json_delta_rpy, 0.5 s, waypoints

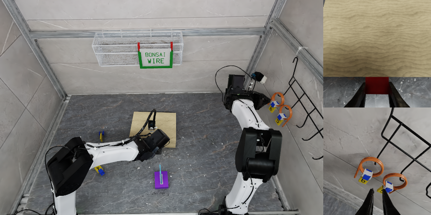R 424 -518 280, 16 -96 -23, -83 -25 50, 17. L 334 -10 79, 65 -3 -76, -6 -100 -2, 36. Camera -129 -58 885, 65 0 -76, -1 -100 -1

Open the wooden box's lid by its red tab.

{"right": {"position": {"x": -9.4, "y": 40.1, "z": -50.0}, "rotation": {"roll": 13.7, "pitch": -1.7, "yaw": -4.6}, "grip": 0.17}, "left": {"position": {"x": 10.0, "y": -0.1, "z": 50.0}, "rotation": {"roll": 0.0, "pitch": 0.1, "yaw": -0.5}, "grip": 0.35}}
